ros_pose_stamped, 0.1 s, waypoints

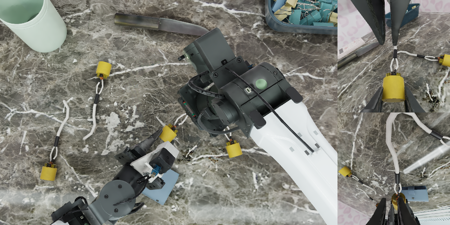R 334 -55 135, 6 29 -96, -77 -60 -23, 18. L 277 -1 95, 73 -58 -35, -67 -70 -25, 31. Camera 225 4 768, 16 -2 -99, -1 -100 2
right_pose: {position: {x: 0.3336, y: -0.0548, z: 0.1355}, orientation: {x: -0.894, y: 0.423, z: 0.033, w: 0.144}}
right_gripper: {position: 0.0178}
left_pose: {position: {x: 0.2775, y: -0.0010, z: 0.0949}, orientation: {x: 0.732, y: -0.371, z: 0.560, w: 0.116}}
left_gripper: {position: 0.0309}

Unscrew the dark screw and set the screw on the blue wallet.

right_pose: {position: {x: 0.3192, y: -0.0559, z: 0.1299}, orientation: {x: -0.872, y: 0.460, z: 0.084, w: 0.147}}
right_gripper: {position: 0.0170}
left_pose: {position: {x: 0.2727, y: 0.0013, z: 0.0836}, orientation: {x: 0.724, y: -0.379, z: 0.562, w: 0.127}}
left_gripper: {position: 0.0000}
